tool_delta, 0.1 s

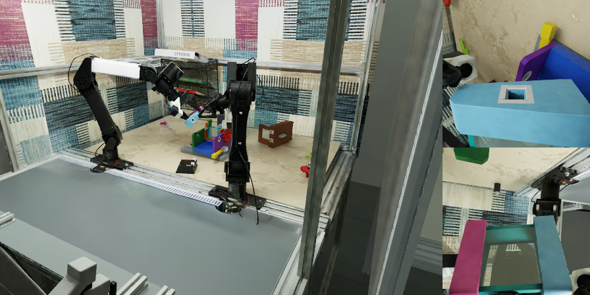R -71 348 1269, -86 47 19, -18 6 -98, 93. L -121 363 1282, 71 71 -1, -69 70 20, 60. Camera 576, 0 37 93, 100 0 0

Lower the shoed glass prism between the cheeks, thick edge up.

R495500498502502495501 L500500500500500500486
